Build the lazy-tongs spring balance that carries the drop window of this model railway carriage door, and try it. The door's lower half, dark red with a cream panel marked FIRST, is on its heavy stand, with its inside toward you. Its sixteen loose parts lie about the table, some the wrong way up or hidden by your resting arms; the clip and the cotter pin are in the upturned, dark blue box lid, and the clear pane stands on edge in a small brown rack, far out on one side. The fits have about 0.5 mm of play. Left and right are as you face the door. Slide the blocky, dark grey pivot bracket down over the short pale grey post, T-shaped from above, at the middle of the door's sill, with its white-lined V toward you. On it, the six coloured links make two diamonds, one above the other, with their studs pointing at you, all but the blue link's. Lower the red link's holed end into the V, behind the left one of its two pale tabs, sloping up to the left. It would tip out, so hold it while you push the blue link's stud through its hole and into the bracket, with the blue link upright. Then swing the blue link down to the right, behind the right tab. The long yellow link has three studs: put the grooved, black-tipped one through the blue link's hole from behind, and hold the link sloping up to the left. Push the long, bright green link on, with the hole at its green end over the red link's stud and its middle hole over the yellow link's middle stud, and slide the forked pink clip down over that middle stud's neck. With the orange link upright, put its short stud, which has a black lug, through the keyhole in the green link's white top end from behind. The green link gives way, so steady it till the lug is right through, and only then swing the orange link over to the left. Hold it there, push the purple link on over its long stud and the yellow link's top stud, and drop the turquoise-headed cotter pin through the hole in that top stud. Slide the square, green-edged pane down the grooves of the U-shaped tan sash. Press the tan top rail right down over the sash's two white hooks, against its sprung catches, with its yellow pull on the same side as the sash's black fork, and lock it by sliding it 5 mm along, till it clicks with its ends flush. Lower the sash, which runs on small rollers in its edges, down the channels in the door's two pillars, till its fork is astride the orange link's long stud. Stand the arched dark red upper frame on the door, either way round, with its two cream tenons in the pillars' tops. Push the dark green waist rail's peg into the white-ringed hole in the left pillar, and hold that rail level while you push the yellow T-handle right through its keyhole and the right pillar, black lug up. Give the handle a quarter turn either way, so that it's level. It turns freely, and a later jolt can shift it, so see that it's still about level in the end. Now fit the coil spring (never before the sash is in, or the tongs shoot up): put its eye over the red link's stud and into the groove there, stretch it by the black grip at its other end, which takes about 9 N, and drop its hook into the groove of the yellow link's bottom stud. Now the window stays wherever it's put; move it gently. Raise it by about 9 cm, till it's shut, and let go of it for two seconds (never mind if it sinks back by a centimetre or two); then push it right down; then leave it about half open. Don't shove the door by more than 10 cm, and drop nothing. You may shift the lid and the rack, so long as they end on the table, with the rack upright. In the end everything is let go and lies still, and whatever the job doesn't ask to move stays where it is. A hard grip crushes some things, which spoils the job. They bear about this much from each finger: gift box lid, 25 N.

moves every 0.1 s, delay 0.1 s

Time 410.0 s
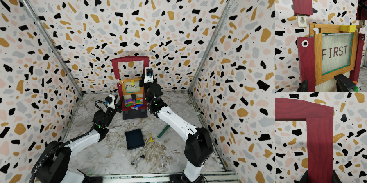C546 R512603393490469595599500510030 L469640369539480590591497459039

R500503504
R500503502
hold
hold
R500497499
